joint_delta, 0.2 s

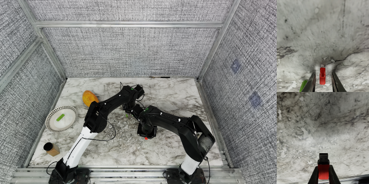R joints 44 96 64 -58 -1 54, 202 -106 69, -2 -1 -100, -18 -98 2, 16. L joints -38 150 134 -73 0 -26, 388 -11 14, 1 0 -100, -24 -97 -1, 24. Camera -138 -56 893, 64 0 -77, 0 -100 0

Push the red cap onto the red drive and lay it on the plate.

R502495502497504498484 L499495499500497499501
